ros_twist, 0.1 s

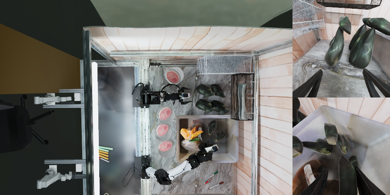R 508 -84 179, 65 34 -68, 46 -89 -1, 60. L 372 310 105, 98 4 -20, 5 -100 4, 95. Camera 44 358 2020, -1 -3 -100, 100 -2 -1

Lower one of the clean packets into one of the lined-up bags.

right_twist: {linear: {x: 0.000, y: 0.000, z: 0.000}, angular: {x: 0.00, y: 0.01, z: 0.03}}
right_gripper: {position: 0.060}
left_twist: {linear: {x: 0.000, y: 0.000, z: 0.000}, angular: {x: 0.00, y: 0.00, z: 0.00}}
left_gripper: {position: 0.095}
